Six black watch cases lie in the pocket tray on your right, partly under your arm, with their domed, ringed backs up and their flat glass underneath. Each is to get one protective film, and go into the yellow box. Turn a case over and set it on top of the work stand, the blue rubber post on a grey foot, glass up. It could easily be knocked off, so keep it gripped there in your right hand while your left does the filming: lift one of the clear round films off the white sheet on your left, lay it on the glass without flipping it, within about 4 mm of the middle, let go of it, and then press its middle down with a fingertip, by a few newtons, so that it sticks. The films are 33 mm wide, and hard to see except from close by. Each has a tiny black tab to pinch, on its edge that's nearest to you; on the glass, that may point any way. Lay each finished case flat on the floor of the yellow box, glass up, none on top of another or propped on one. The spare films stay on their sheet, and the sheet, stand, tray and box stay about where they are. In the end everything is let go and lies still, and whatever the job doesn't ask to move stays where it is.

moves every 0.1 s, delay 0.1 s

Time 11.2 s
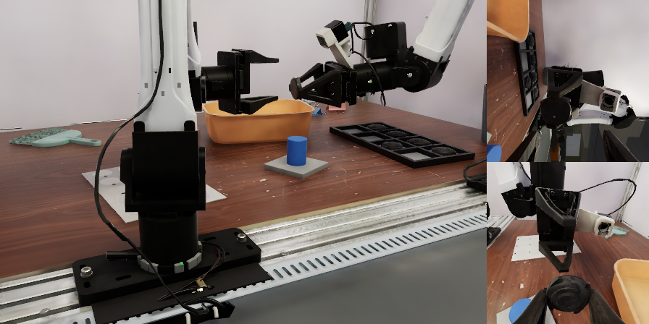C518 R528530455404511474473492596038 L519525452587501549499400503060

R490477498508495513500
R491479499507495512500
R494479500507497510500
R496480501506498509500
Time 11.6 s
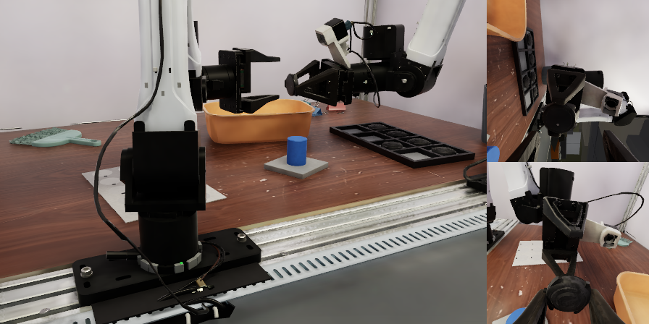C518 R526529454405506469469488594038 L520525452588500548499400502060

R497482501506499507500
R497484502505500506500
R496486503505500506500
R497487503504500505500
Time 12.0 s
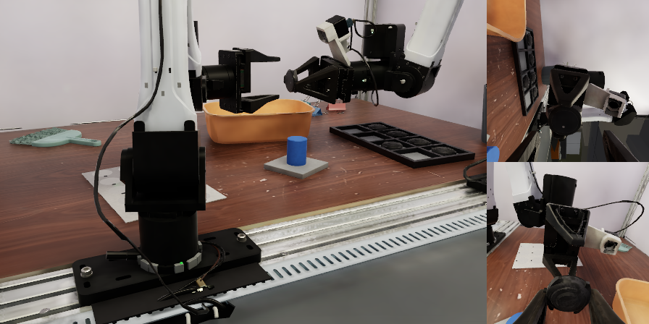C518 R526526453405503468468484593038 L520525452588500548499400502060

R498491502503500503500
R500497501
hold
hold
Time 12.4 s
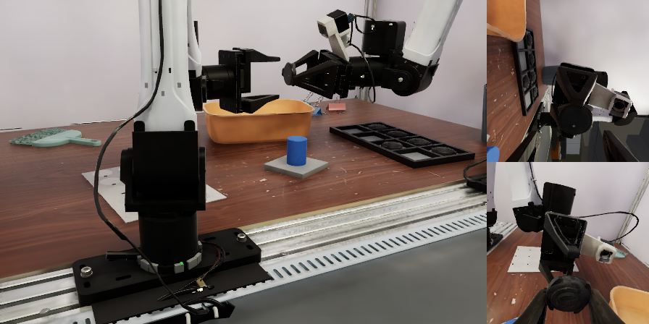C518 R525524454405501468468481593038 L520525452588500548499400502060

R500500500500501500506 L506498502
L512497505
L516497507
L514499508
L511502509498497500500
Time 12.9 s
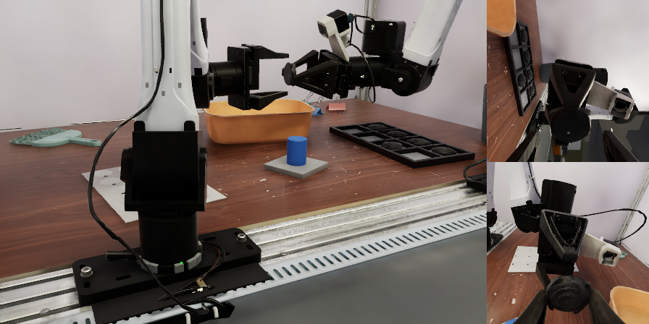C518 R525524454405501468468481593038 L524523453589499546499400500060

L510504509497496500500
L505504507498496500500
L501503506498497500500
L497503505498497500495
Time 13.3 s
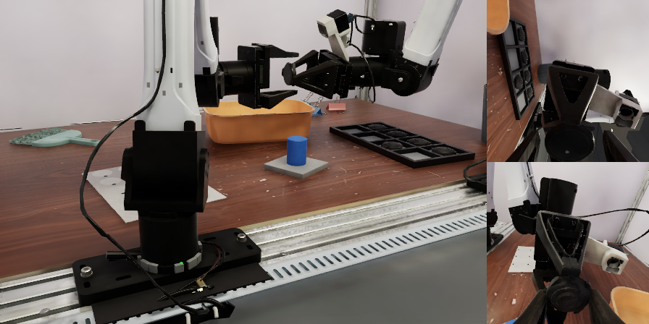C518 R525524454405501468468481593038 L528523454589499546499400500060

L497503504498497500495
L497503504498497500492
L497503503498498500492
L498503502498498500492
